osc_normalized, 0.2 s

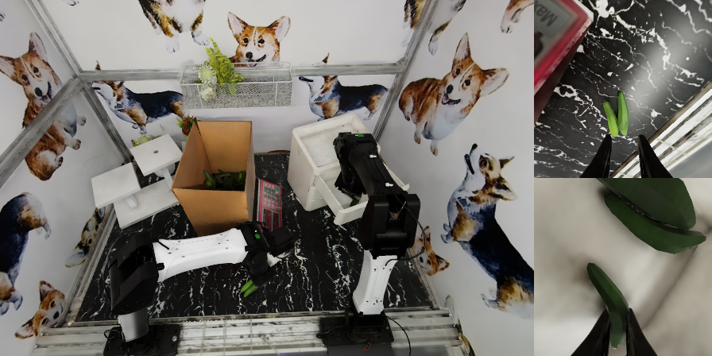R 365 -365 173, -2 -35 -93, -56 -77 31, 17. L 146 -31 84, 3 -4 -100, -83 -56 0, 29. Camera -122 -47 854, 65 -2 -76, -4 -100 -1

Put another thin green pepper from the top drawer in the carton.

[0.000, 0.000, 0.000, 0.000, 0.000, 0.000, 0.70, 0.002, -0.002, 0.005, -0.003, -0.002, -0.005, 0.42]
